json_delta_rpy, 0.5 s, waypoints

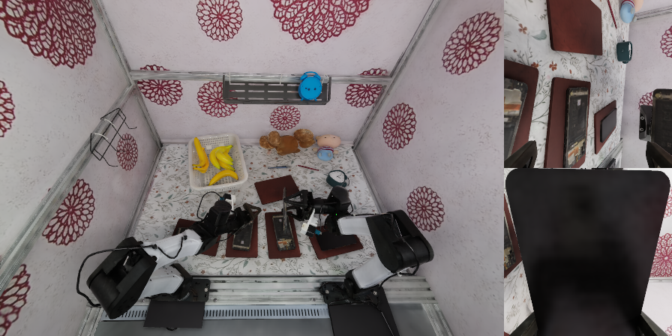R 254 -72 188, 1 100 -2, 2 2 100, 73. L 243 57 117, 50 -74 -46, 10 -47 87, 92. Camera -135 67 876, 64 -1 -77, 1 -100 2

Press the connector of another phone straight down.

{"right": {"position": {"x": 0.0, "y": 0.0, "z": 2.0}, "rotation": {"roll": 0.0, "pitch": -0.2, "yaw": -0.1}, "grip": 0.35}, "left": {"position": {"x": 0.0, "y": 0.0, "z": -2.0}, "rotation": {"roll": -0.4, "pitch": 0.2, "yaw": -0.2}}}
